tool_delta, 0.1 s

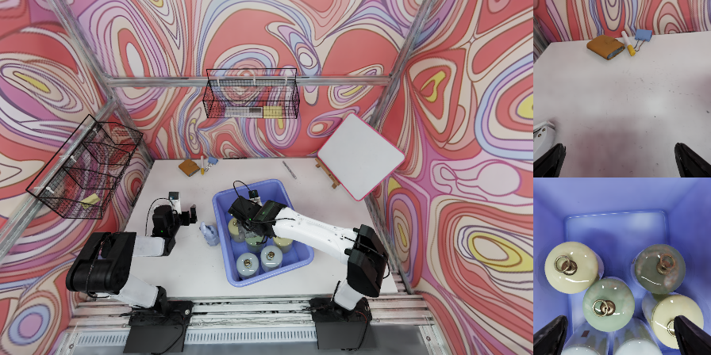R -33 712 372, -8 88 47, 98 -3 22, 94. L -365 796 501, -5 43 90, 100 8 2, 93. Camera 881, 0 77 64, 100 1 0

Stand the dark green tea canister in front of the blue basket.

R498494499500498501500
